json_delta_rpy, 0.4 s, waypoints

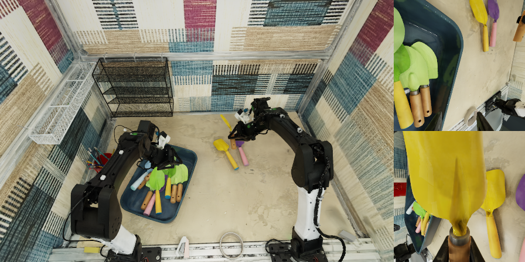R 452 -107 141, 15 67 -73, 14 -74 -66, 22. L 306 147 166, 9 -64 -76, -2 -76 64, 43. Camera -116 64 876, 64 -1 -77, -3 -100 -1

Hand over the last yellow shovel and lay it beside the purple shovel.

{"right": {"position": {"x": 4.4, "y": -87.8, "z": -49.8}, "rotation": {"roll": -31.0, "pitch": 2.2, "yaw": -1.7}, "grip": 0.00}, "left": {"position": {"x": -68.1, "y": 56.2, "z": -31.7}, "rotation": {"roll": 26.9, "pitch": 5.7, "yaw": 7.5}, "grip": 0.47}}
